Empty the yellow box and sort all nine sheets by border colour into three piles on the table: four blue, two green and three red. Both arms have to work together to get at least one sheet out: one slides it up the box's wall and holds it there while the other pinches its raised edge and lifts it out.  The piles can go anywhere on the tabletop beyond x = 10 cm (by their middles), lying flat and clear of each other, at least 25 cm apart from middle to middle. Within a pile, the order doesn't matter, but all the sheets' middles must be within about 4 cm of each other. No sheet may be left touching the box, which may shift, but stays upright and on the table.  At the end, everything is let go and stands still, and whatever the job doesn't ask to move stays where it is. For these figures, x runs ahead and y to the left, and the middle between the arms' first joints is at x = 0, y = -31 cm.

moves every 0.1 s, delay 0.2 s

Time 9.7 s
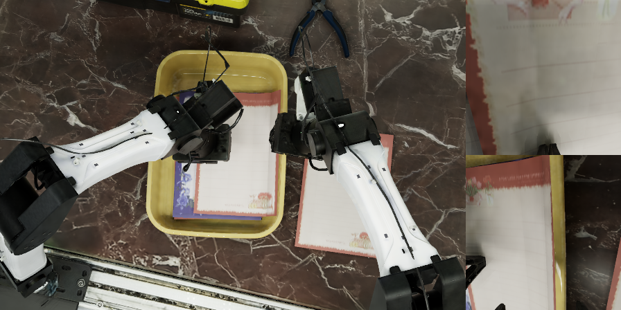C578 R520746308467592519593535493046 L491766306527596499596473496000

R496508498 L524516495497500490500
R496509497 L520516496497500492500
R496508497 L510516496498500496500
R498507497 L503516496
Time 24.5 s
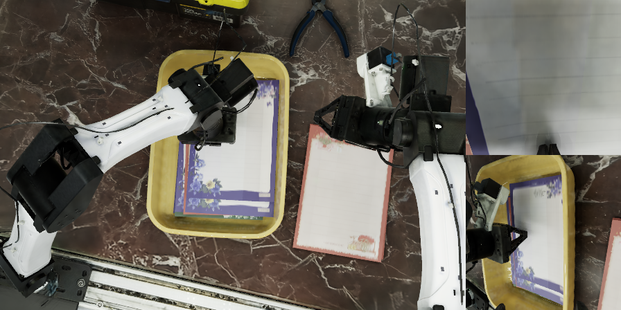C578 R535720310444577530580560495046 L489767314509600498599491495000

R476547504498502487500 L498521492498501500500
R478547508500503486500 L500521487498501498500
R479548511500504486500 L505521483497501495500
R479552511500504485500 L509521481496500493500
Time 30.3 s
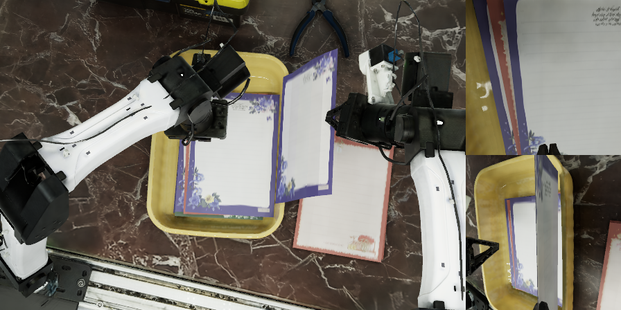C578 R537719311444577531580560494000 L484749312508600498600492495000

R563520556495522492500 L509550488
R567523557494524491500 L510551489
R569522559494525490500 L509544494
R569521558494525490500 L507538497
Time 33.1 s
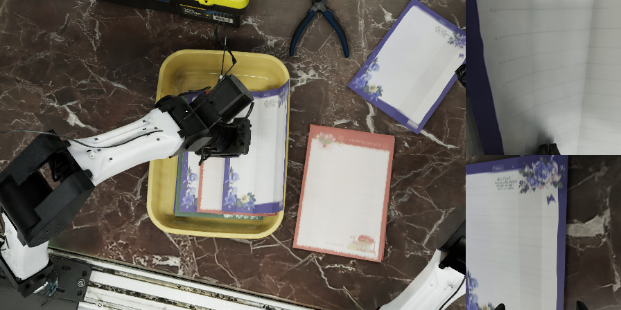C578 R603749338485588545576539449046 L503767309544590499589456495000

R425500470496486498500 L495517484495501503500
R428500472498486498500 L495517484496501504500
R428498473499487498500 L494517485496501504500
R428496473499488498500 L492517486496501505500
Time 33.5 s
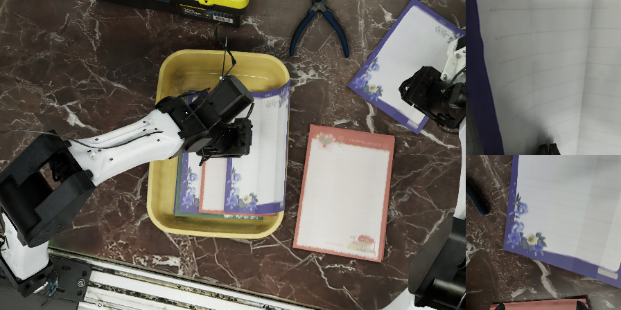C578 R575744328477589538585538462046 L504767309546589499589454495000

R427496474499488498500 L491516488496500505500
R428497474499489498500 L490516489496500505500
R429500473499490498500 L490516489496500505500
R429501473498491497500 L490515489496500506500
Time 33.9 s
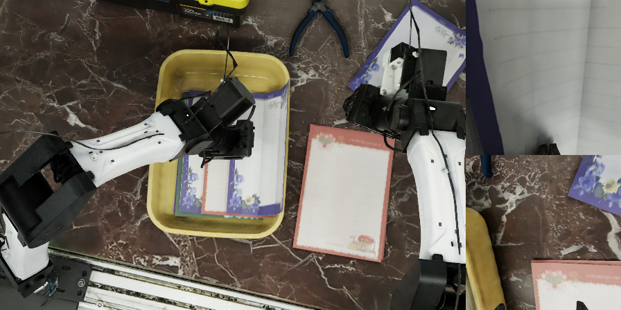C578 R549740320470589534590538480046 L505767308548588499588452494000

R440514478498493497500 L489515489496500506500
R450527483498496497500 L489516489496500506500
R473538490498500497500 L489516489496500506500
R487540497498503497500 L489515489496500506500
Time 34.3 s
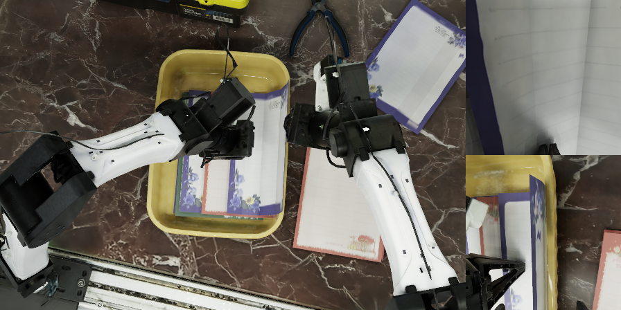C578 R524739311465589529592538496046 L506767308548588499587452494000

R498529504500505498500 L489515489496500506500
R501521506500504498500 L489516489496500506500
R502517503499503497500 L489515489496500506500
R502516502498503497500 L489515489496500506500
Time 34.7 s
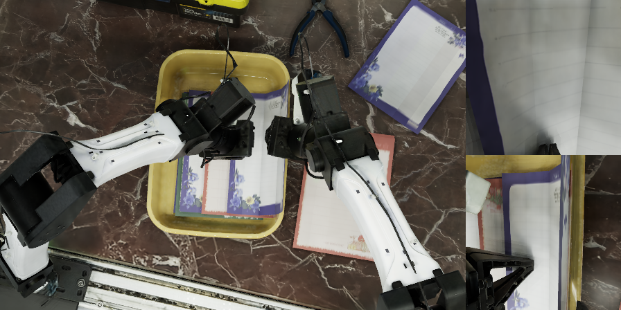C578 R518745309465589529593538496046 L506767308548588499587452494000

R502516500497502497500 L489515489496500506500
R502517499497502497500 L489515489496500506500
R502515498497502497500 L489516489496500506500
R502510497498501498500 L489515489496500506500
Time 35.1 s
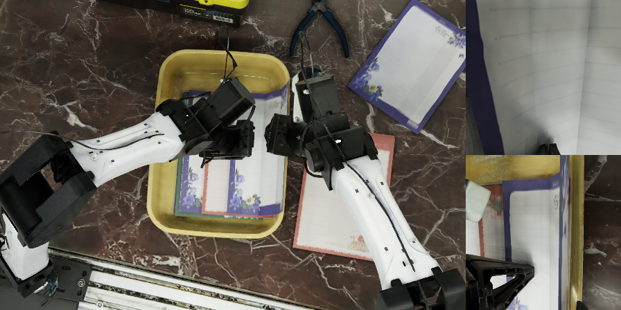C578 R518746310465589530593538495046 L506767308548588499587452494000

R501504499 L489515489496500506500
L489516489496500506500
L489515489496500506500
L489515489496500506500
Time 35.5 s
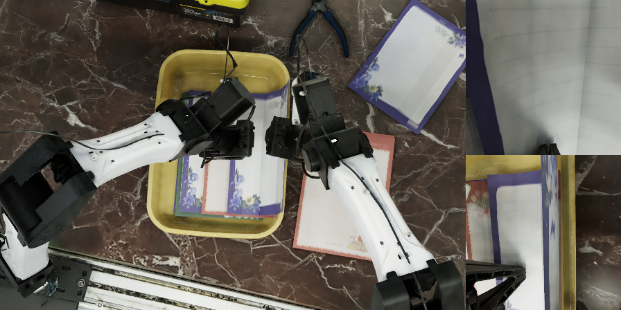C578 R519749310468590529593536494046 L506767308548588499587452494000

L489515489496500506500
R500501499500500500460 L489515489496500506500
R500502499500500500460 L489515489496501506500
R500503499500500500475 L489515489496501506500
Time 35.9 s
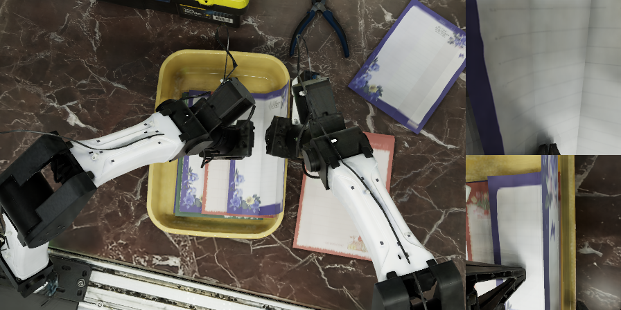C578 R519749310468590529593535494036 L506767308548588499587452494000

R499502500 L489516489496500506500
R499502500 L489511489496500506500
R499503500 L489505489496500506500
R501495500500500502500 L489493489496500506500
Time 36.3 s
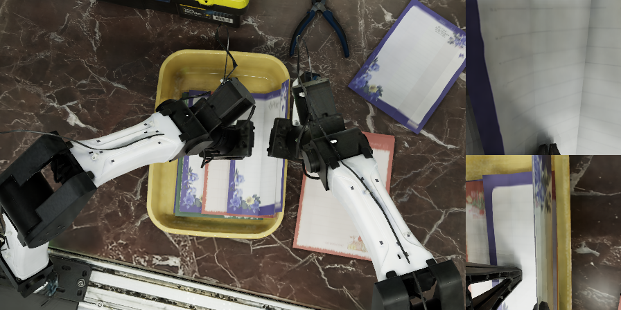C578 R519750310469590529594534493001 L506767308548588499587452494000

R504486500500500504500 L488480490496500507500
R512466500500500508500 L477470493497500513500
R519446499501500512500 L468460498499500517500
R531427499502500516500 L458454505502500522500
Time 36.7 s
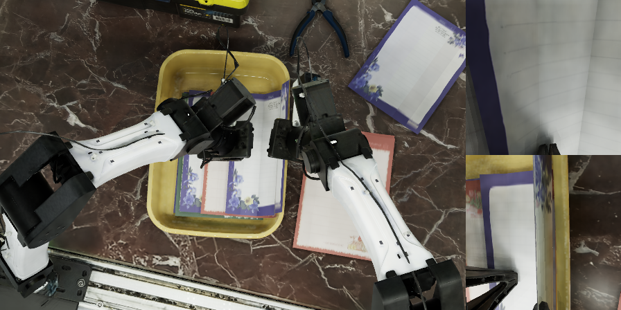C578 R520750309468590528593535493001 L504767307544590496590456496000

R538416497504499519500 L450450511504501525500
R536425492503497519500 L452455510504502523500
R529439486502494519500 L453462509504502521500
R511462483500492514500 L464474505503501514500
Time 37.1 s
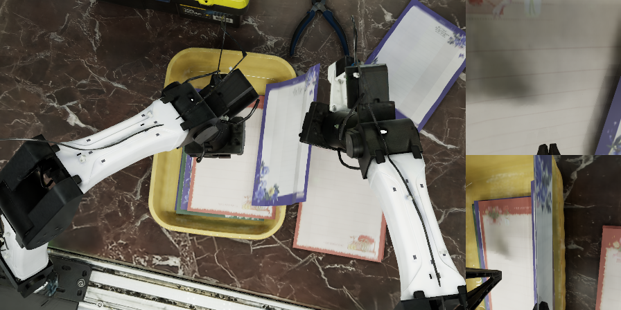C578 R531732313458585533587548489001 L494758307523597495597477496000

R499476484500492510500 L477480503502501508500
R493484488500493506500 L488483504502501503500
R492485492502495505500 L495482506503501500500
R495485496503496504500 L499482507504501498500
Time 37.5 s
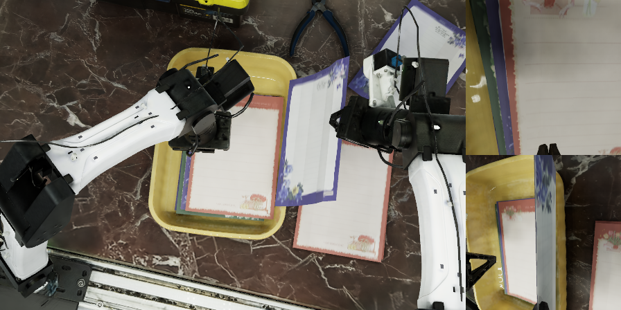C578 R538724310448580531581557489001 L485754307507600495600492495000

R495485498503497503500 L500484508504500497500
R497486499503498502500 L500486507504500497500
R498489499503499502500 L501487505503500497500
R500494499 L501490503502500498500
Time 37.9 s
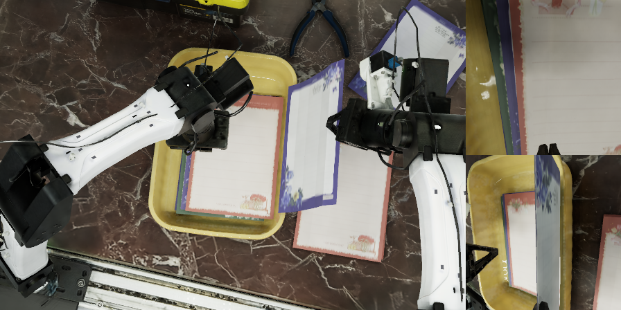C578 R537722309445578529580559491001 L484752308506600495600494495000

R500497499 L502495501
hold
L500502499
L500502499
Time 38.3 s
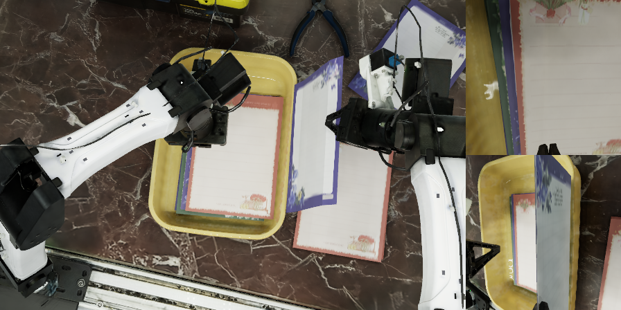C578 R536720309444577530579561494001 L485749309509600498599491494000

L500502499
L500502499
L500502499
L500502499
L500502499
L500502499
L500502500
hold
L500502499
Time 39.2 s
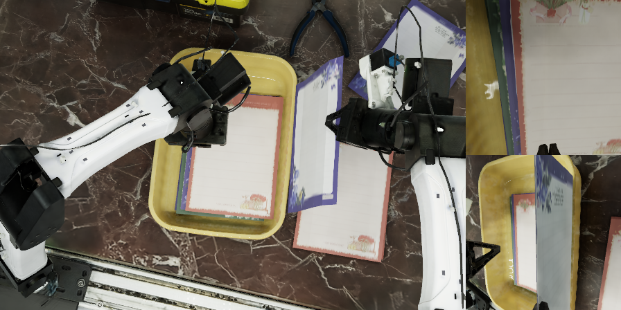C578 R536720309444577530579561494001 L484749309508600498599491494000

hold
hold
hold
hold
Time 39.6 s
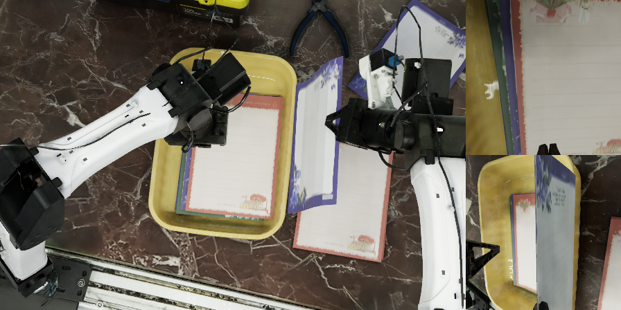C578 R536720309444577530579561494001 L484749309508600498599491494000

hold
R510501508500503499500 L502509500500501500500
R519502517500506499500 L504516500
R537504533500512499500 L509531500500503500500
R550506548500516499500 L513542500500504500500
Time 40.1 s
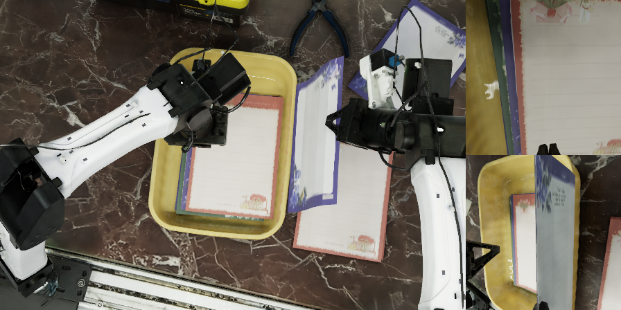C578 R537720309444577531579561493001 L484749309508600498599492494000

R559508559500520499500 L513549501500504500500
R562509561499521499500 L512550500500504499500
R563508562500521499500 L510542501501503498500
R564508562500522499500 L509536501502502498500
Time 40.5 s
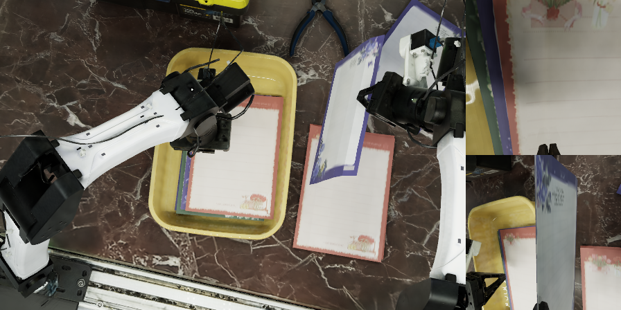C578 R552721323450577540577561479001 L486761309507600496600493493000

R565509561500522499500 L509523501502502497500
R565511559499523500500 L507517500501502498500
R562524548498521500500 L504517499
R559537536497518500500 L503517498
